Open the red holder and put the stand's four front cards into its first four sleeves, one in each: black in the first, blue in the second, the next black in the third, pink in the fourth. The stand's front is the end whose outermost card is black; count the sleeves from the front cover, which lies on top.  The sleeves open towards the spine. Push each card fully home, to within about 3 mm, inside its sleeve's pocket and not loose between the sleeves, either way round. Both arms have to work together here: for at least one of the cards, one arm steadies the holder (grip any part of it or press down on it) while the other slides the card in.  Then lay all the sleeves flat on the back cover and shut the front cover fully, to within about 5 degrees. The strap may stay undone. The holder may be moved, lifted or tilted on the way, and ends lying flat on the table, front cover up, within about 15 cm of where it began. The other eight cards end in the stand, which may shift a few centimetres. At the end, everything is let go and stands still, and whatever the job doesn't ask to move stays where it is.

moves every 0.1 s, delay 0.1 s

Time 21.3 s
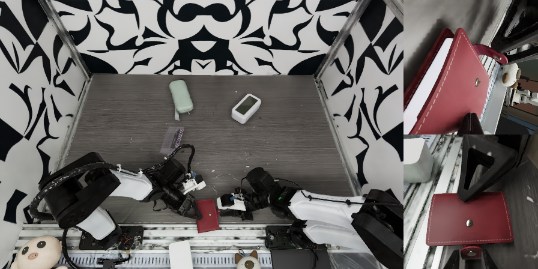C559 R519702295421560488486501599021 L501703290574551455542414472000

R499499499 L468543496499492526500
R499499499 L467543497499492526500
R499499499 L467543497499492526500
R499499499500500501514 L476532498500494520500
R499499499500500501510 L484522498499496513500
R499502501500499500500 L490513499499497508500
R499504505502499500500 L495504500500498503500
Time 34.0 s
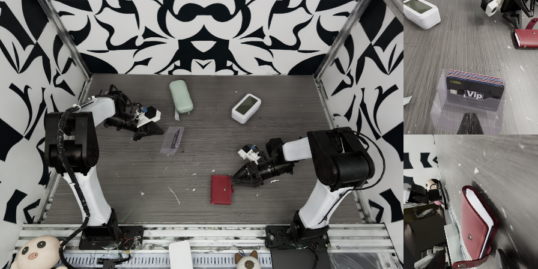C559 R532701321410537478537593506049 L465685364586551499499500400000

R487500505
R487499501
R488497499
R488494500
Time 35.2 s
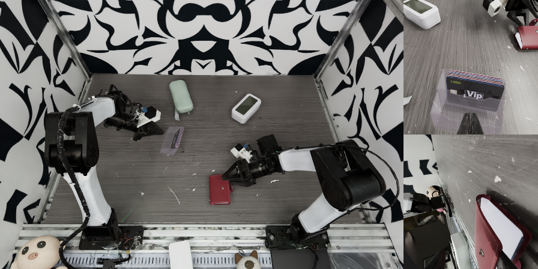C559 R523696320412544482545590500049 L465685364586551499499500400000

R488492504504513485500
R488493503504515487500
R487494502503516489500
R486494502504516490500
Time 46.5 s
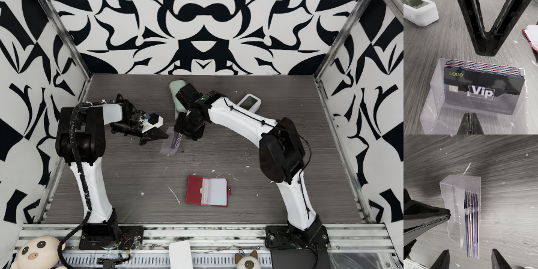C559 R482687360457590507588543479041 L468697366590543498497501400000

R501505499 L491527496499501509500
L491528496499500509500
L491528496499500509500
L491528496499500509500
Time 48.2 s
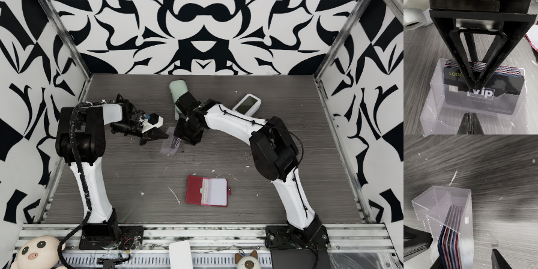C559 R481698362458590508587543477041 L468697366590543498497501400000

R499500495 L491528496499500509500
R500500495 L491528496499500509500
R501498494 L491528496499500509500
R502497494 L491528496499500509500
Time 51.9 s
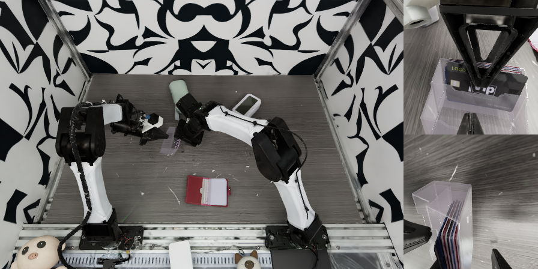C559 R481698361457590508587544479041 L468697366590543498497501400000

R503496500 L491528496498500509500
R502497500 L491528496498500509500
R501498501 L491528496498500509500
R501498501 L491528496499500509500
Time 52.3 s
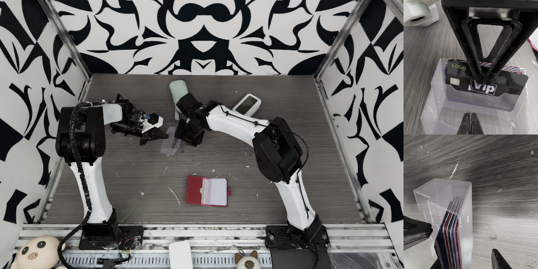C559 R482697360457590508587544479041 L468697366590543498497501400000

R501498501 L491528496498500509500
R501498501 L491528496498500509500
R501498501 L491528496499500509500
L491527496499500509500
L491528496498500509500
L491528496498500509500
L491528496498500509500
L491528496499500509500
L491528496499500509500
L491528496499500509500
L491528496498500509500
L491528496498500509500
L491528496499500509500
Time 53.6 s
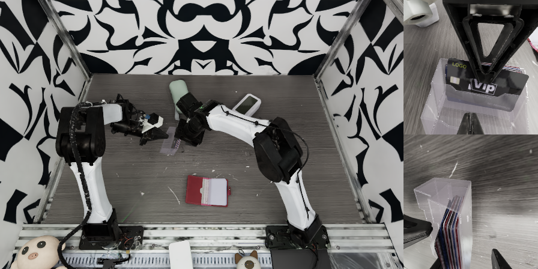C559 R482696360457590507588544479041 L468697366590543498497501400000

R501499501 L491528496499500509500
R502498501 L491528496499500509500
R502497501 L491528496498500509500
R503496501 L491528496498500509500
R503496501 L491528495499500509500
R503496501 L491528495499500509500
R504496501 L491528496498500509500
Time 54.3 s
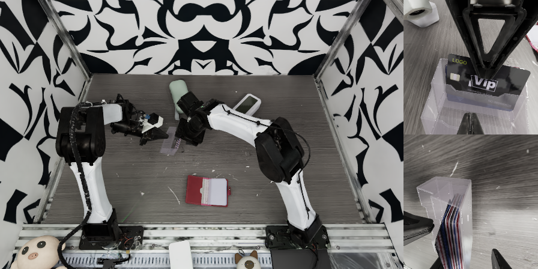C559 R483695360457590507587544479041 L468697366590543498497501400000

R504497501 L491528495498500510500
R504497501 L491528495498500510500
R504498500 L491528495498500510500
R504499500 L491528495498500510500
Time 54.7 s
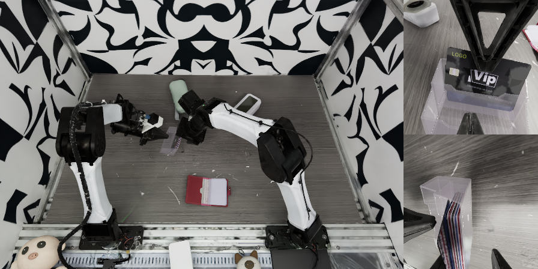C559 R484693360457590507587544479041 L468697366590543498497501400000

R503499500 L491528495498500510500
L491528495498500510500
R500502500 L491528495498500510500
R499503500 L491528495498500510500
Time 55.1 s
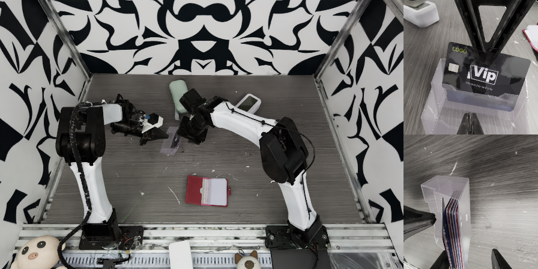C559 R485692360457590507587543478041 L468697366590543498497501400000

R499503501 L491528495498500510500
R499504501 L491528496498500510500
R499503501 L491528496498500510500
R499503501 L491528495498500510500
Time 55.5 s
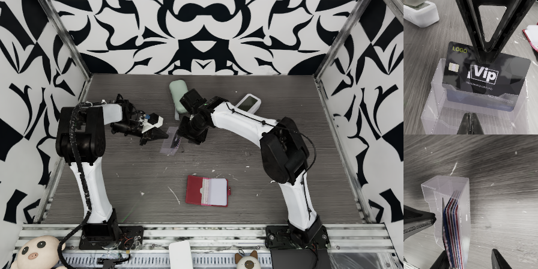C559 R485692360457590507587544479041 L468697366590543498497501400000

R499503501 L491528495498500510500
R499503501 L491528495498500510500
R499503500 L491528495498500510500
R500502500 L491528495498500510500
R500503500 L491528495498500510500
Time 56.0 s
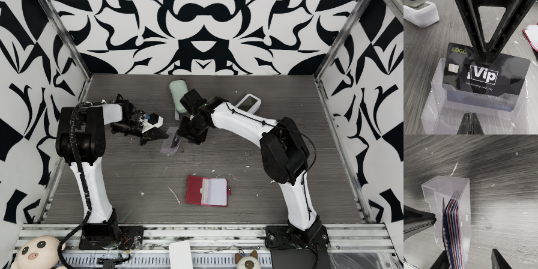C559 R485692360456590508587544479041 L468697366590543498497501400000

L491528495498500510500
L491528496499500510500
L491528495499500510500
L491528495498500510500
L491528495498500510500
L491528495498500510500
L491528495498500510500
L491528495499500510500
L491528495498500510500
R497498501500500499460 L491528495498500510500
R493494502500500499460 L491528495498500510500
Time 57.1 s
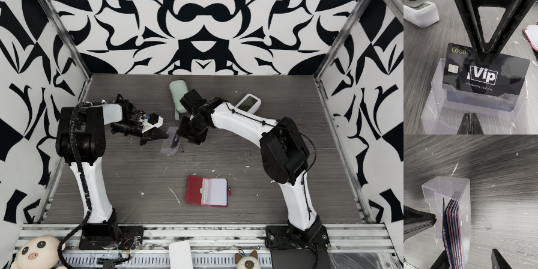C559 R484692360455589508587545480030 L468697366590543498497501400000

R494495501498501497483 L490528495498500510500
R498501499495502495500 L491528495498500510500
R494501499496501496500 L491527495498501510500
R494500499496501498500 L491527495498501510500
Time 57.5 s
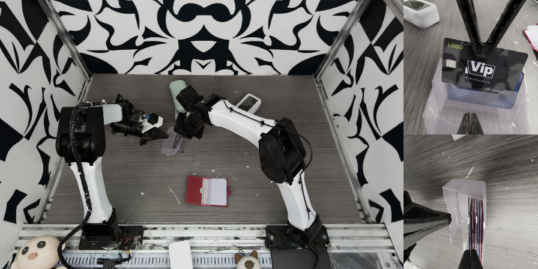C559 R481689362456589510587545481000 L468697366591542498497502400000

R494500498497501499500 L491527495498500510500
R495501497 L491527495498500510500
R495501497 L491527495498500510500
R495501497 L491527495498501510500
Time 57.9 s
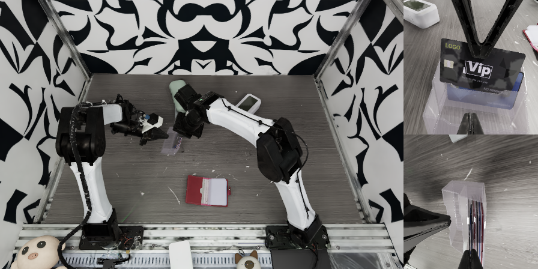C559 R481688362458590510588543480000 L468697366591542498497502400000

R495501497 L491527495498501510500
R495501497 L491527495498500510500
R495501497 L491527495498500510500
R496500497 L491527495498500510500
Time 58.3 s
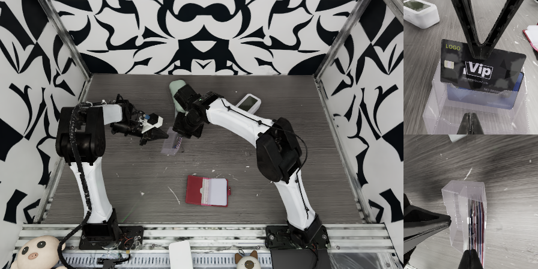C559 R481689362458590509588543479000 L468697366591542498497502400000

R497499498 L491528495498501511500
R497499499 L491527495498501511500
R498499500 L491527495497500511500
R498499500 L491527495497500511500
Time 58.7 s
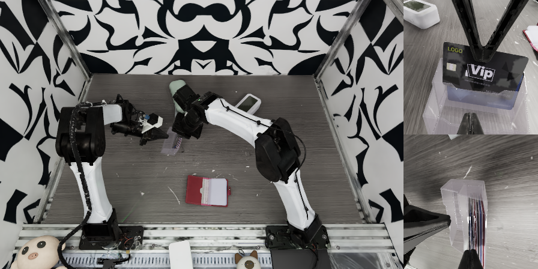C559 R481689362458591509588542478000 L468697366591542498497502400000

L491527495498500511500
L491527495498501511500
L491527495498501511500
L491527495498501511500
L491527495497500511500
R501496500 L491527495497500511500
R503492500 L491527495497500511500
R506487499 L493520495498501511500
R508482499 L495512495498502511500
R509475499 L497503494498502511500
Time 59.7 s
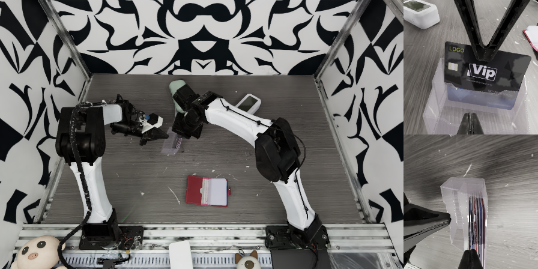C559 R481689361458591507588542478000 L468697366591542498497502400000

R511467500 L499495494498502511500
R512457499 L496483495498501510500
R512449499 L495472496498501508500
R510455501503500502500 L497472497499500505500
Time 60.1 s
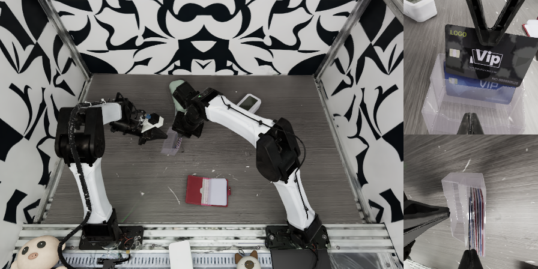C559 R482683360460592505589540477000 L466697365586550496496499400000

R509465501503500502500 L500473498
R510475501503500502500 L502478498
R509479501503499502500 L503481499
R507479502504499502500 L503482499
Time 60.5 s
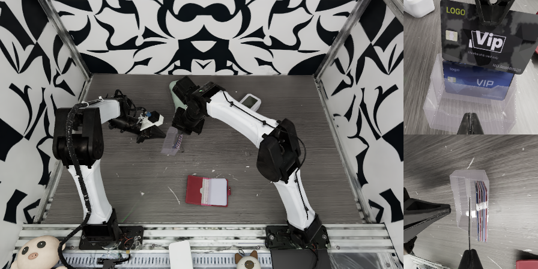C559 R482680359460592505589540477000 L465694365585552495496498400000

R506478503504499503500 L504482500
R505480503504500503500 L503484501
R503486502503500502500 L503488501
R501495501 L503493501
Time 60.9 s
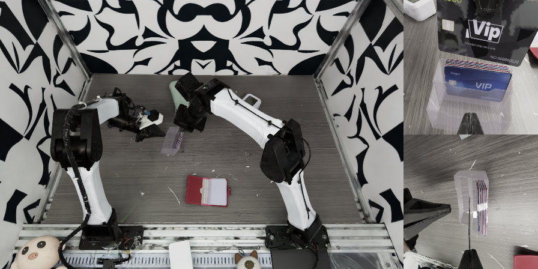C559 R484673360458590508588543478000 L465691365585553497496499400000

R500504500 L503496501
R500508500 L503497501
R500507500 L502498501
R500507500 L502499500
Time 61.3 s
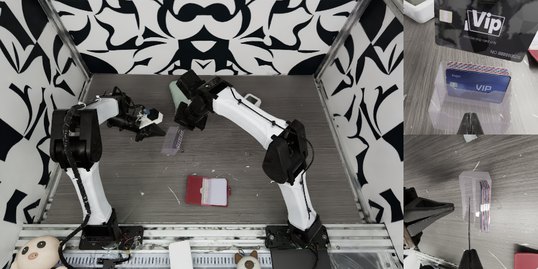C559 R484673360457590508588543479000 L466690365585552497497499400000

R500507500
R499507500
R499506500
R499505500
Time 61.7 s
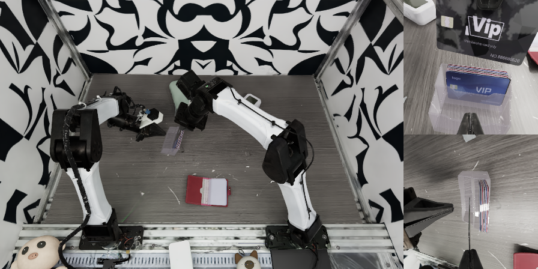C559 R484673360458590508588543479000 L466690365586551497496499400000

R499505500
R499505501
R500505501
R500504501
R499502500
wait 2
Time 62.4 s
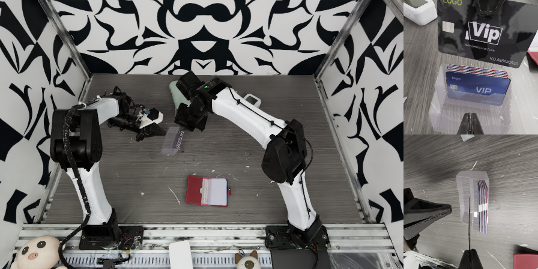C559 R484674360458591507588542478000 L466690365586551497496500400000

hold
R505498493500497507500 L502487495500500499540
R510496485501494514500 L505474491500499498540
R514490478502491521500 L509464483499498496540
R509469482506490529500 L512461476498497495540
R500456488510489535500 L516474467496496492540
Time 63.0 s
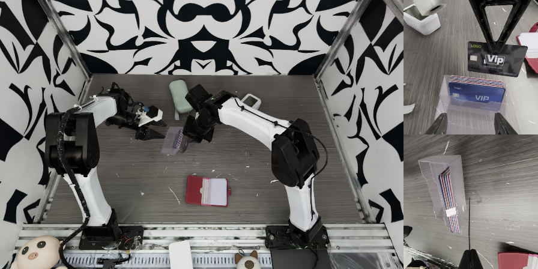C559 R492684352452588498586546478000 L468680362587549500497505400066

R497458487511488535500 L519486463495494490525
R498465484510487534500 L521496463495493489509
R499469482509487533500 L521498468498492489500
R496469489509489526500 L515496486500494492500
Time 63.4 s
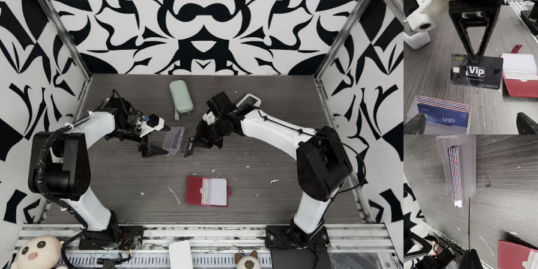C559 R496681346431572496572568485000 L474677347591542502503499400090

R495466491509490525500 L513495491502494492500
R495465491510490524500 L512496494502494492500
R500469488508491523500 L512499487501495493500
R500471491508492519500 L510497493501496494500
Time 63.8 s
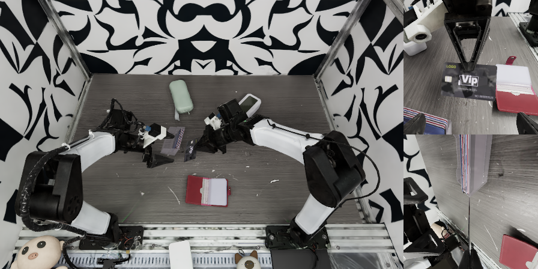C559 R497680343421561494561578490000 L477677341593536506507498400090

R499471491508493517500 L508494499502496495500
R500473491508493516500 L507496499502497496500
R502475489508494515500 L506497496501497497500
R502476491507494514500 L506497496501498498500
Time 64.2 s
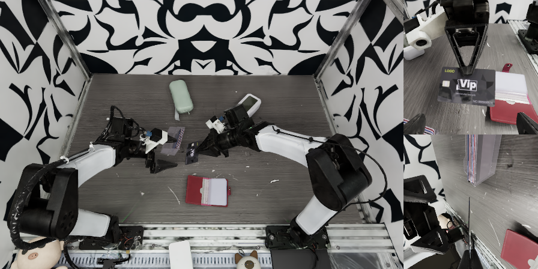C559 R498680339415551491552585493000 L480675337595531509510498400090

R501476492507494514500 L505498497501498498500
R501476493507494513500 L504500498501497499500
R502477492507495513500 L504501497501497499500
R502477493507495512500 L503501499501497500500
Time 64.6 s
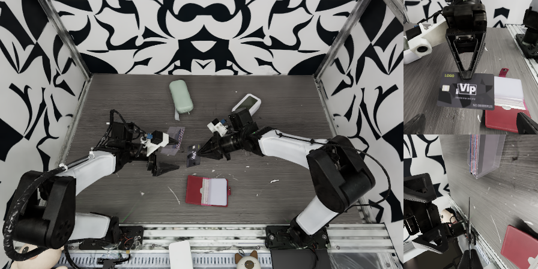C559 R500680337412545489546588494000 L482674335595529509510497401090

R500476495507496510500 L501501502502497500500
R498476498507497508500 L500503505502497501500
R498477498506497507500 L499504505502497501500
R499478498505497506500 L499505505501497502500
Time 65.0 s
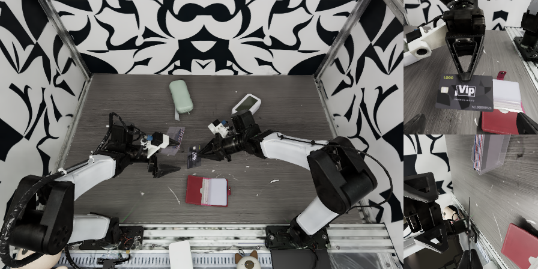C559 R500679337410543489543590496000 L482673334596528509510498401090

R499479497505497506500 L499505505501497502500
R499482498505498505500 L499505504
R500489499504499504500 L499504503
R500497500 L500503502
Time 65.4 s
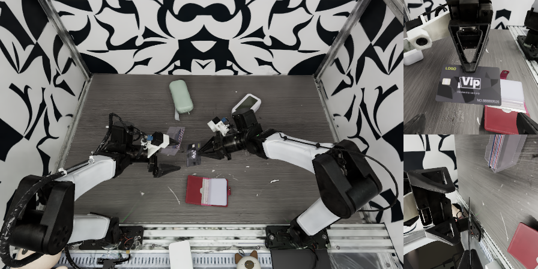C559 R499674336408538489538592502000 L482674335595529512512499401090

hold
R500502500
R500502501
R500502500
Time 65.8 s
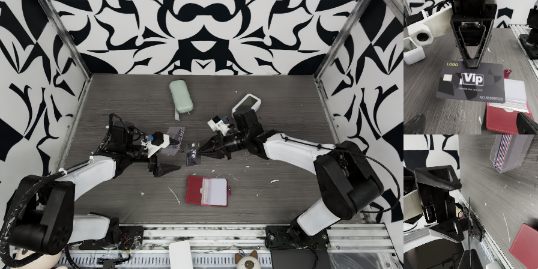C559 R499674336408538489538593502000 L482674335595529512513499401090

R500502500
R500502500
R500502500
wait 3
L504499501502504499500
L509499502503507498500
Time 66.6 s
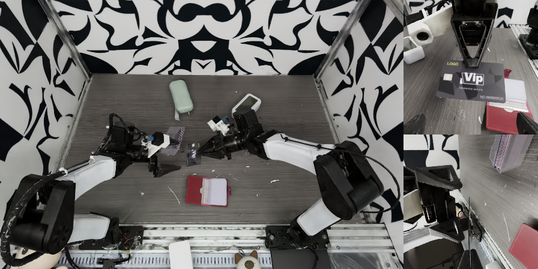C559 R499674336408538489538593502000 L482675335595529512513499401090

L512497503504508498500
L513491504507508497500
L510488505508506497500
L509489504507504497500
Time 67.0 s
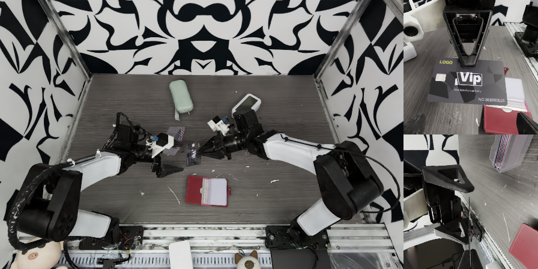C559 R499674336408538489538593502000 L485677335595530506507497400090

L509491504506503497500
L508491504505502497500
L508492504504501498500
L508494504503500498500
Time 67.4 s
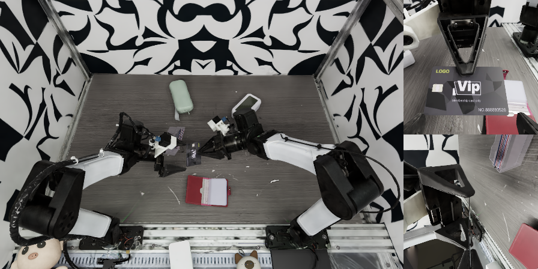C559 R499674336408538489538593502000 L488676335596528505504501400090

L506496504
L504497503
L502497502
L500498502
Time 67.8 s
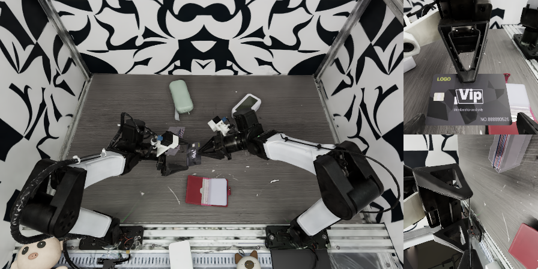C559 R500674336408538489538593502000 L489676336596527505504503400090

hold
hold
L500499501500500500489
L500500501500500500489
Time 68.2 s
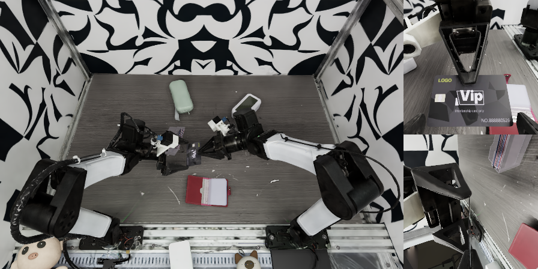C559 R500674336408538489538593502000 L489675336596527505505503400086

L500500501500500500494
hold
L500499500500500500495
L500500500500500500495
L500499500500500500506
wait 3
R500500501500500500518
R500500501500500500518
